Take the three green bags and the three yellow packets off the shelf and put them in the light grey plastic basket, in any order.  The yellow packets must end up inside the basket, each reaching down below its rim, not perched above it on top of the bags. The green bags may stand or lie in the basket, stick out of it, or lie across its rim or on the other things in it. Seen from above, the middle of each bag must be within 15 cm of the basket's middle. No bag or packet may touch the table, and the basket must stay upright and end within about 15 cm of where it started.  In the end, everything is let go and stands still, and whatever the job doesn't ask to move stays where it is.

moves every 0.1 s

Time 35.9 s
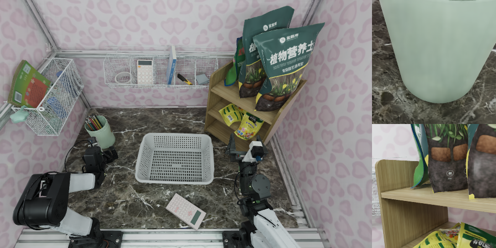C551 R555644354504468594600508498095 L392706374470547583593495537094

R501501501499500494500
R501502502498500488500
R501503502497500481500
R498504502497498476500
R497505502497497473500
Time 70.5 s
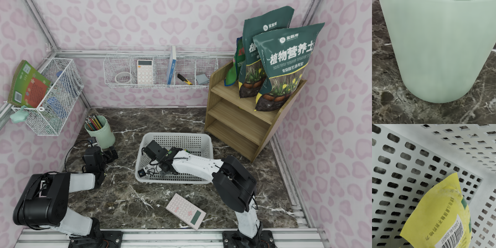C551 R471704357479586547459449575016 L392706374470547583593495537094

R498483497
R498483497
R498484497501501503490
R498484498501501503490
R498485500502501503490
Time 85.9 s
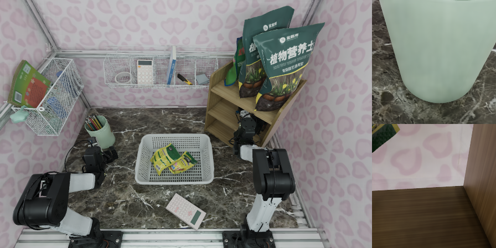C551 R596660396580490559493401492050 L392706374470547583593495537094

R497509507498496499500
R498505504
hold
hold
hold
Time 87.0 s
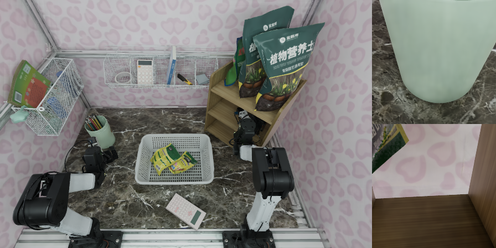C551 R596662398578490562493401493050 L392706374470547583593495537094

hold
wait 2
R501503501
R502505502501501501500
R502507503
R503507503503500501500
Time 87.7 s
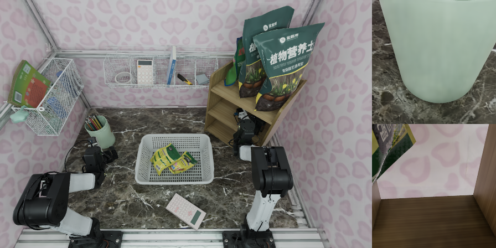C551 R596664398578490562493401493050 L392706374470547583593495537094

R506505505503500501500
R508506507
R510507510
R511508512
R511509513497500501500
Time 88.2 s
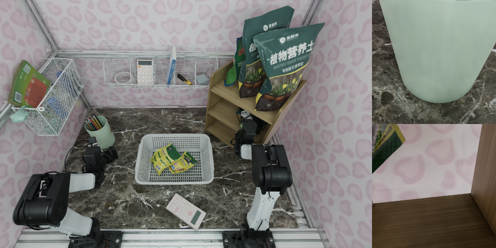C551 R599663399578486561493401487050 L392706374470547583593495537094

R510510513496499501500
R509510513496499501500
R509510512496499501500
R508510511495499501500
R507510511495499501500
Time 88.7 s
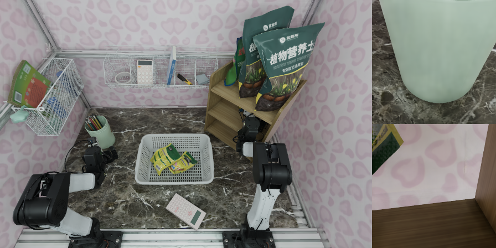C551 R602663402578486560493401487050 L392706374470547583593495537094

R507511511495499501500
R507510511496499501500
R505510509496499501500
R503510508496499501500
R502511507495499501500
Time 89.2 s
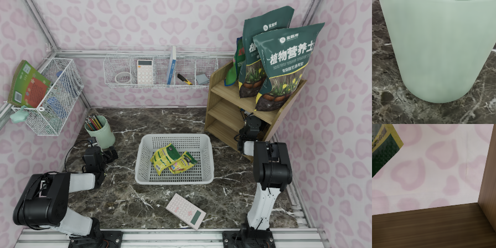C551 R604663403578486561493401487050 L392706374470547583593495537094

R502511506495499501500
R501511506495499501500
R501511506495499501500
R501510506495499501500
R501510506495499501500
R501510506496499501500
R501510505496499501500
R501510506496499501500
R501510505495499501500
R501510505495499501500
R504510508494500500500
R507510511492500499500
R510510513491500499500
R513510514492500499500
R514509511494500500500
R516509512495501500500
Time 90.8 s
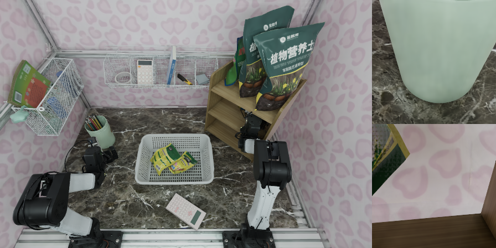C551 R605663407577487562491401491050 L392706374470547583593495537094

R515508509495501501500
R500500500500500500500
R500500500
hold
hold
R500502498499501500493
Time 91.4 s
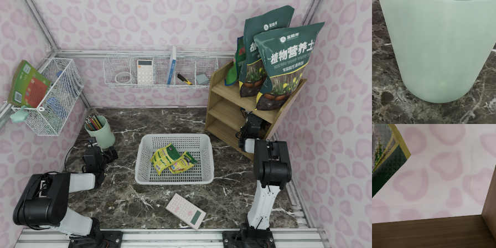C551 R605663408577487563491401491049 L392706374470547583593495537094

R499503497498501499493
R499505496
R499506496
R499506496
R499506496
R499506496
R499506496
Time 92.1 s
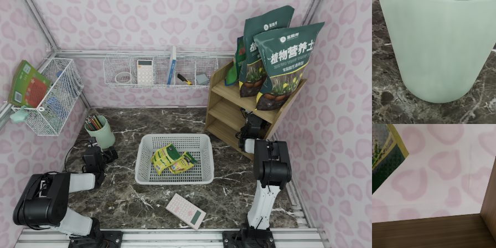C551 R605663407577486563490401490044 L392706374470547583593495537094

R499507497497501499500
R500508498497501499500
R500508499496501500500
R500508500496501500500
R500508501496500500500
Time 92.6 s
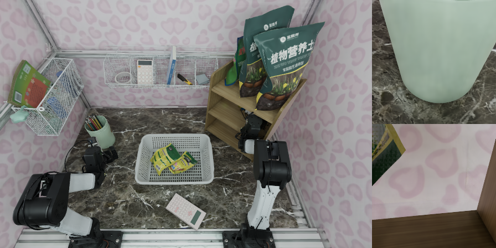C551 R605662406577485562489401490044 L392706374470547583593495537094

R501508501497500500500
R501508501497500501500
R500507501497500501500
R500507501
R500506501
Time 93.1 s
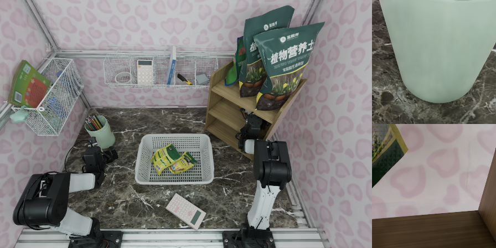C551 R605663406577486562489401491044 L392706374470547583593495537094

R500506501
R500505501
R500505500
R500505501
R500505501
R500505501
R500504501
R500504501
R500504501
R500504501
R500504501
R494504496
R488503491
R483503486
R478502483
R500500500500500500500
R500500500
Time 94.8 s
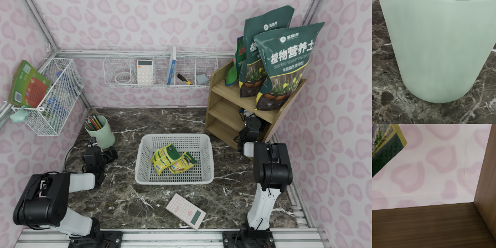C551 R603663403576485563489401490044 L392706374470547583593495537094

R507501509
R505501508
R504500507
R503501505
R503501504
R503501504
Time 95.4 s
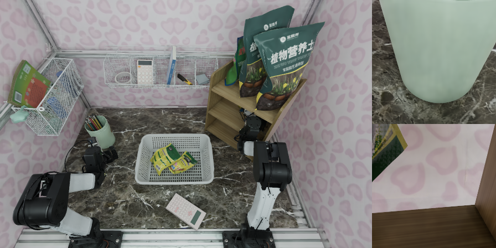C551 R603663404577485563489401490044 L392706374470547583593495537094

R501498502500500500513
R499495500500500500513
R493494497500499500507
R488492493
R481491486499497500500
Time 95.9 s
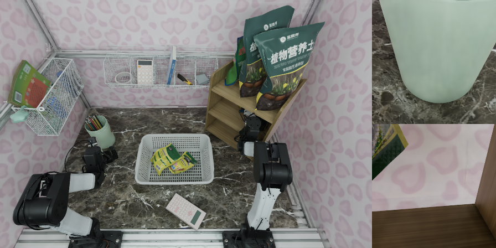C551 R603663403576486563490401491056 L392706374470547583593495537094

R472491482499496500500
R465490480499495500500
R500500500500500500500
R500500500
R505499505
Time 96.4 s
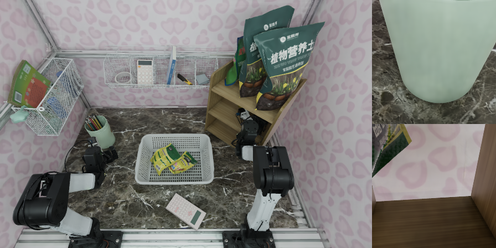C551 R598663399575488565491401491056 L392706374470547583593495537094

R502499503
R502499503
R502499503
R497494502500499500500
R489485499499497500500
R484481498499496500500
R487481497499496500500
R488480498501497499500
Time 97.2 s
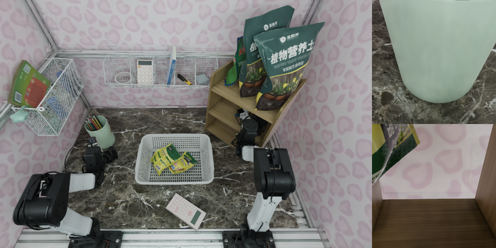C551 R597664399574492566492400497056 L392706374470547583593495537094

R491479499504497499500
R492479500505498499500
R492478500505498499500
R492478500506498499500
R493479500505498499500
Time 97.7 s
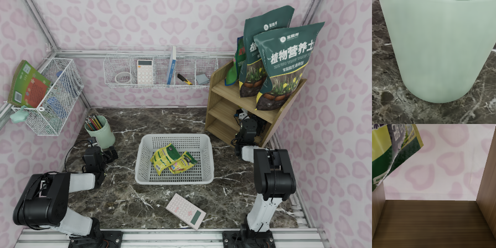C551 R596664399574494567493400499056 L392706374470547583593495537094

R496479499506499499500
R499479498507499499500
R501479498507500499500
R502479498508500500500
R502480498508500500500
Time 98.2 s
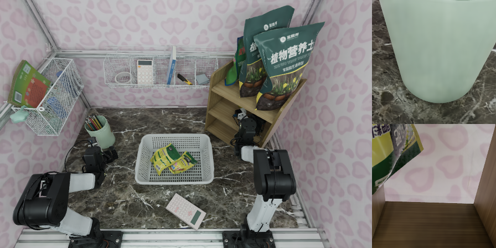C551 R595664399573494568492400500056 L392706374470547583593495537094

R502481498508500500500
R501485499507500500500
R501490500505500500500
R502493501
R502496501
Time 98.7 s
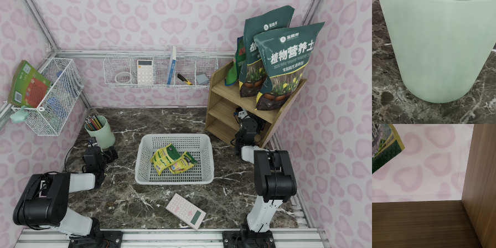C551 R594660399573490568492401494056 L392706374470547583593495537094

R501498501
hold
hold
R491501494499498500500
R481501488499496500500
R471501480499495501500
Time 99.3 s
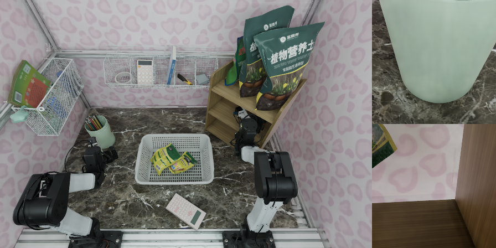C551 R592658397571489569492401492056 L392706374470547583593495537094

R462503475498493501500
R473506481497496501500
R476508479497497501500
R475511477496497500500
R479514480495498500500
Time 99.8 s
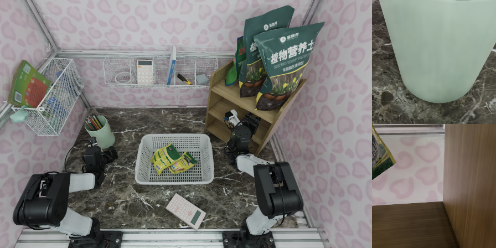C551 R579656390564488576493401491056 L392706374470547583593495537094

R475511479496497500500
R475509477496496501500
R477511478495497501500
R475511477494495501500
R473514477492494502500
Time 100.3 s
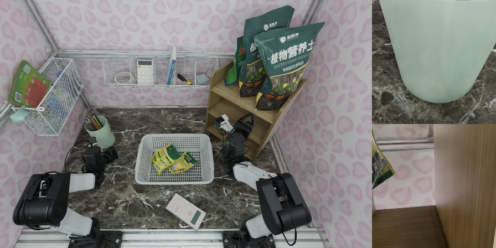C551 R568653382557488581495401489056 L392706374470547583593495537094

R474519478490493501500
R471523480487491505500
R471528483484489508500
R472536489479489511500
R477541496476490513500
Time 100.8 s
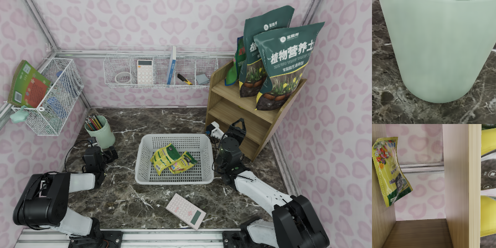C551 R556654375544501590506400498056 L392706374470547583593495537094

R479544503475491514500
R478545504474490515500
R476545501474490516500
R475544500473490517500
R475543498473491517500
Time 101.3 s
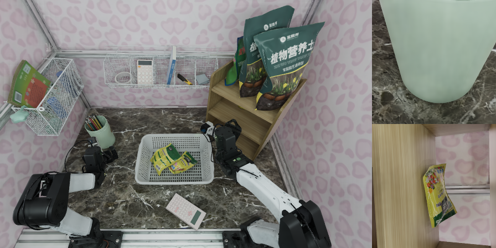C551 R547660378529528591525406521056 L392706374470547583593495537094

R474546497472491516500
R475547495471492516500
R475545493471493516500
R475541492471493516500
R476538490471494516500
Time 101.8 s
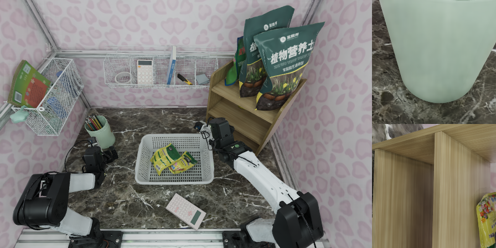C551 R537667379509555583539422548056 L392706374470547583593495537094

R476537488471494516500
R475537487471495516500
R474537485470495516500
R474535484470495515500
R474534483470495515500
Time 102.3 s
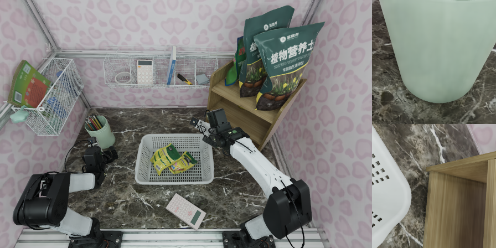C551 R527672379490574566549446569056 L392706374470547583593495537094

R474532481470495515500
R473531480469495515500
R473530480469495515500
R473529479469496515500
R474528478468496515500
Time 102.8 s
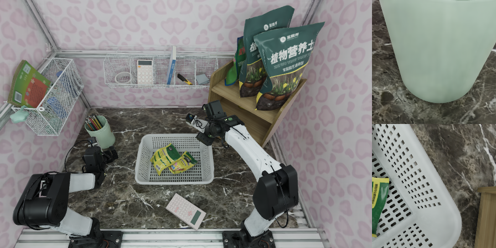C551 R517676377470585543551476583056 L392706374470547583593495537094

R474527477468496515500
R474526477468495515500
R475525476468495515500
R475524476467495515500
R476523476467496515500
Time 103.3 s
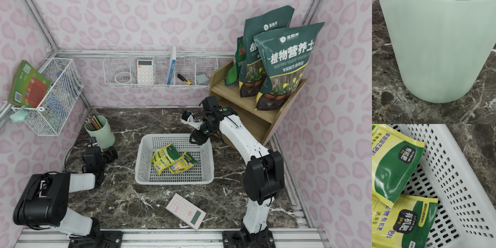C551 R507680375451585518547509588056 L392706374470547583593495537094

R476522476467496515500
R478522475466496515500
R479520476466496515500
R483526477470497512500
R485531477473497510500
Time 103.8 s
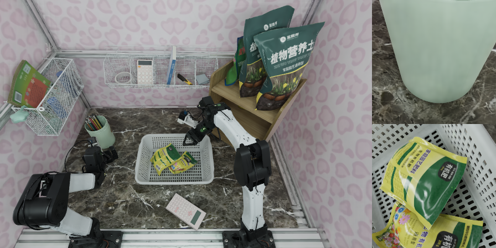C551 R499684373436577494539539583056 L392706374470547583593495537094

R489534478479498506500
R491536480483499503500
R495531483486499501500
R495530486488500500500
R495530486489500500500
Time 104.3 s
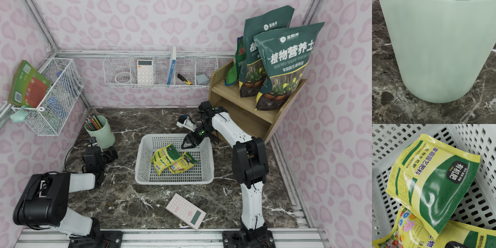C551 R497690372433573488536546581056 L392706374470547583593495537094

R495532484488500500500
R496528484488499499500
R496525485489499499500
R496526485489499499500
R496528483488499499500
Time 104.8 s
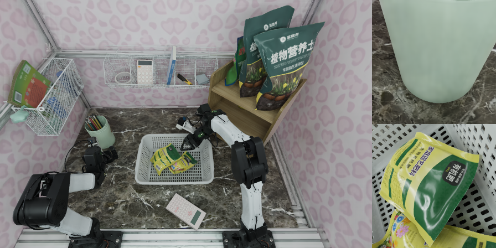C551 R496694372432573489536546581056 L392706374470547583593495537094

R496530482488499499500
R497529483488499499500
R498526483488500499500
R498523484488500499500
R498521483487499498500
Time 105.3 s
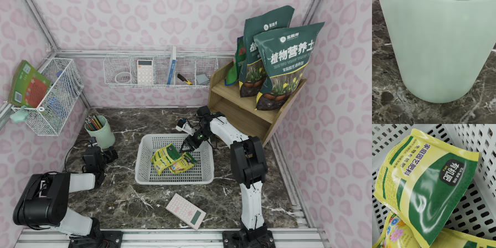C551 R495696372432573489536546581056 L392706374470547583593495537094

R499520483488499498500
R499519483488499498500
R499518483488499498500
R499516484489499499500
R501512487491500499500
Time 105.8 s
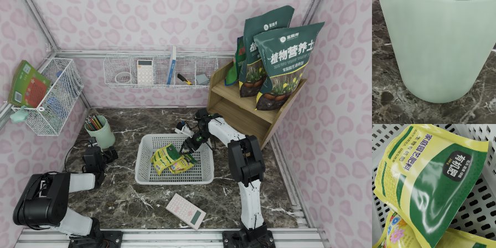C551 R495701369433572483536551578056 L392706374470547583593495537094

R501506491495500499500
R501500496
hold
hold
hold
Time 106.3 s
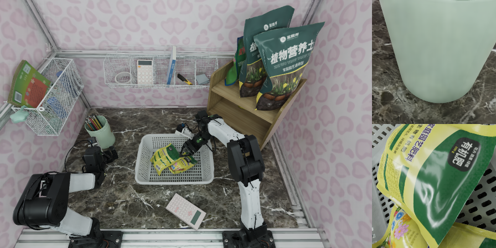C551 R495702367433572481536554576056 L392706374470547583593495537094

hold
R493500502
R486502503
R481507502
R480513503
R481516504
R483519504
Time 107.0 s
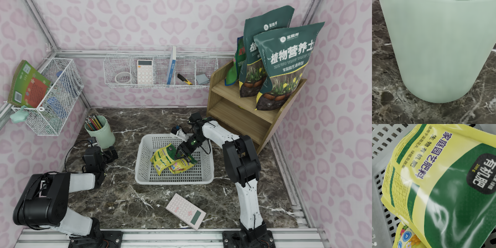C551 R488704365434572479535555576056 L392706374470547583593495537094

R484521503
R483522503
R488516504
R493509506
R497504507503501500460
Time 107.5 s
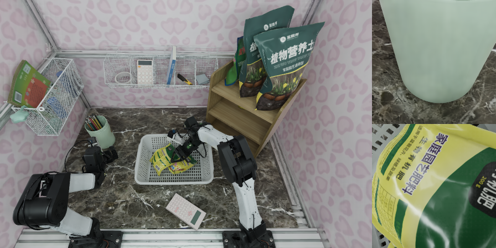C551 R484710364433572479536555575047 L392706374470547583593495537094

R498502506502501500460
R499502505502501500463
R500504507504500498482
R503507511507500495487
R507513515510501491491
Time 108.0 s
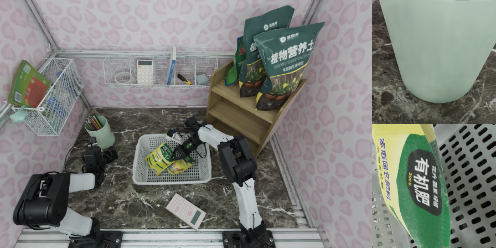C551 R481704360426561472529567569007 L392706374470547583593495537094

R508509519513501489494
R509504521515502488500
R511498522515502488500
R511490522514503489500
R514481520511507491497
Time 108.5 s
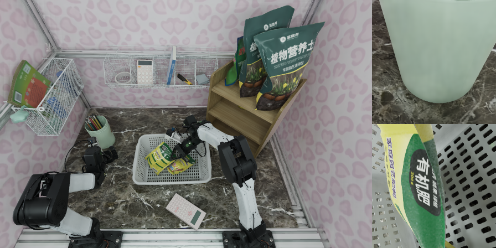C551 R481702361428563472531566569005 L392706374470547583593495537094

R516473516507510494497
R517466511504512497497
R516462507501512501497
R511467506501509502497
R505473506503506503497
